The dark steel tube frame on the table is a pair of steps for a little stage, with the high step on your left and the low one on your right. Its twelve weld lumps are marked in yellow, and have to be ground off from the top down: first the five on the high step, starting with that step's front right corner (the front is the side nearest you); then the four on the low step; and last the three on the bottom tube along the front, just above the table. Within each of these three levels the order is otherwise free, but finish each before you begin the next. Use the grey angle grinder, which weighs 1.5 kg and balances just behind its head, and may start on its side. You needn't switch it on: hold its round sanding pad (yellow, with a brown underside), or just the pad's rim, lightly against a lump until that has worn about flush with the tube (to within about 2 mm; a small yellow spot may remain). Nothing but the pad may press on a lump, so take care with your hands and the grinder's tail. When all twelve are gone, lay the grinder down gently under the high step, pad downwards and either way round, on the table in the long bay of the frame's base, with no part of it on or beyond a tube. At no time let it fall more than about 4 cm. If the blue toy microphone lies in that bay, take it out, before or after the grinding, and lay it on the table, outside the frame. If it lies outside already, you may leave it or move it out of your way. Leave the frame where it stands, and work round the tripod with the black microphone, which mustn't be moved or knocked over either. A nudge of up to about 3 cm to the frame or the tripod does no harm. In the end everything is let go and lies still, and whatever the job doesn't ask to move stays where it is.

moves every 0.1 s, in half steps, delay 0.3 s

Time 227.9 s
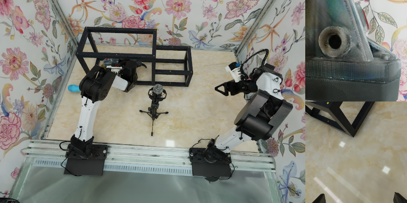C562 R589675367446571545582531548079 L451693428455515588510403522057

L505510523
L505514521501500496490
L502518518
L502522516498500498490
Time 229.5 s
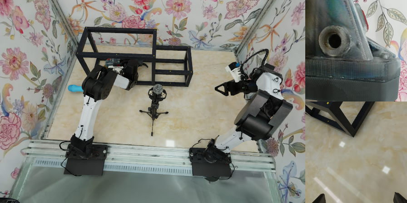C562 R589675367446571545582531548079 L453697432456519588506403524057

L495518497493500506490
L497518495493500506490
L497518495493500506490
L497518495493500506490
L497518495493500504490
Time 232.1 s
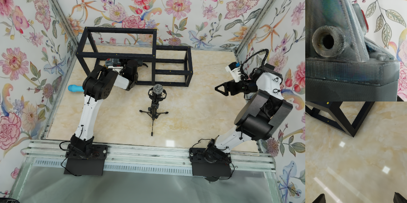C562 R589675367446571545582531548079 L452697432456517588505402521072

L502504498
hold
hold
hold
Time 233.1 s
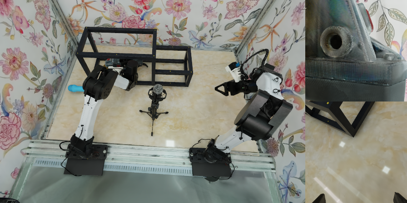C562 R589675367446571545582531548079 L452699432456519588506403524072

L518466463
L520462461
L518458461503496495500
L516454460505494495500
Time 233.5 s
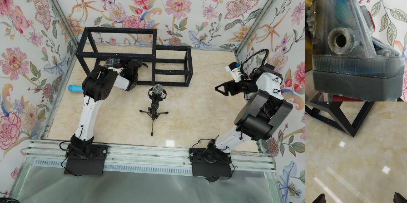C562 R589675367446571545582531548079 L453699429456521587507404526072

L515448458505494495500
L518438451507494494500
L520432444509492494500
L525428439509494494500
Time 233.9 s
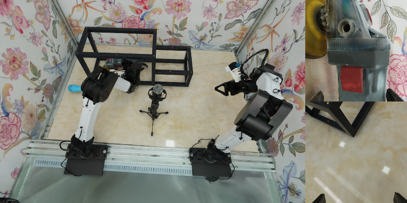C562 R589675367446571545582531548079 L456698423456523587508405529073

L527428439510494492500
L514424435510496492500
L503420432510496492500
L479428425512498489500
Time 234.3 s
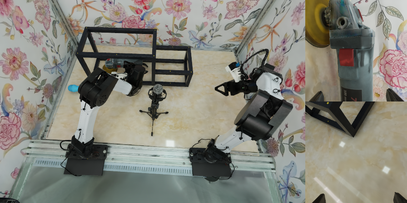C562 R589675367446571545582531548079 L461694415456524587509405530073

L466436422513500487500
L462450431515500486500
L469460443515500486506
L480466455518500488506
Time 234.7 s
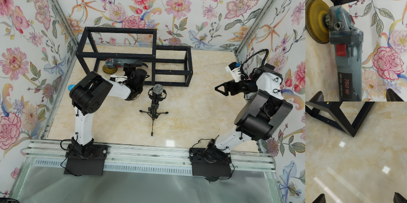C562 R589675367446571545582531548079 L461687403458524588509405530073

L485470462516500488500
L489470468516500488500
L494462483516500488500
L495464487514500491500
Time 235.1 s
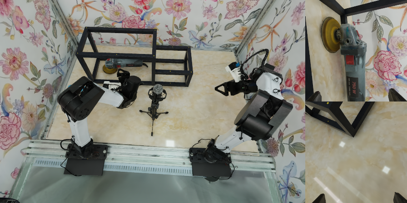C562 R589675367446571545582531548079 L455687393460524588509405530078

L495466489512498491500
L495472487511500493500
L495472487509500494500
L497474486509500494500
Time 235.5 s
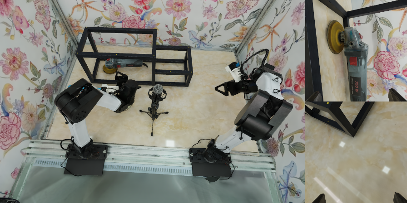C562 R589675367446571545582531548079 L453688389461523589508404528078

L497474488509500494500
L500474490509500494500
L501472494509500494500
L503468497511498493500
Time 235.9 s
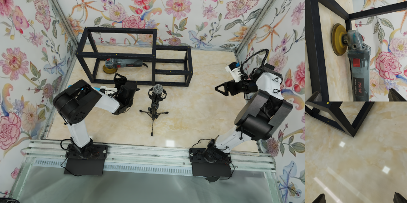C562 R589675367446571545582531548079 L451689387461524589509405529078

L504466499510498492500
L504466501510498492500
L502466502511498493500
L502468502511498493500
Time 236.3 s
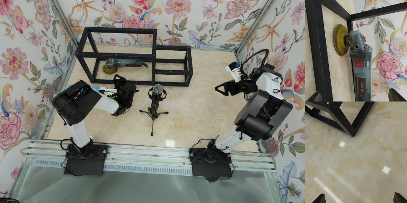C562 R589675367446571545582531548079 L451689386461524589510405530078

L502472502509498494500
L502482500507498496500
L500490500
hold
hold
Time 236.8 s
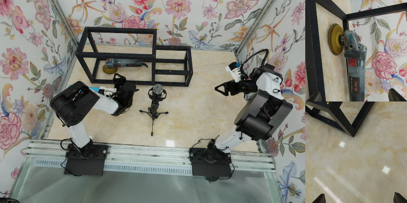C562 R589675367446571545582531548079 L451686386462522590507404526078

hold
hold
hold
hold
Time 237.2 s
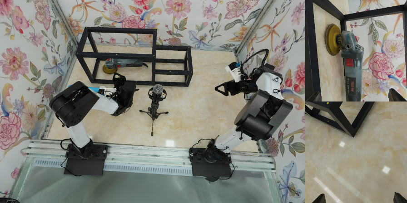C562 R589675367446571545582531548079 L451685386461520590506403524078

hold
hold
hold
hold
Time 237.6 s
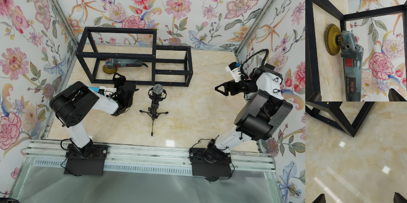C562 R589675367446571545582531548079 L451685386461520590506403524078

hold
hold
hold
hold
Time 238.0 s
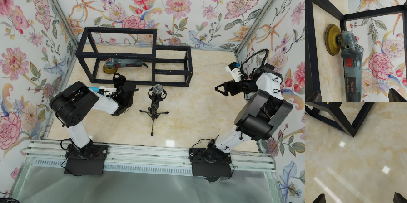C562 R589675367446571545582531548079 L451685386461520590506403524078

hold
hold
hold
hold
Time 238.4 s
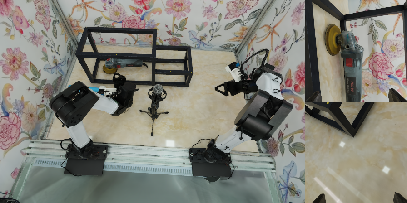C562 R589675367446571545582531548079 L451685386461520590506403524078

done
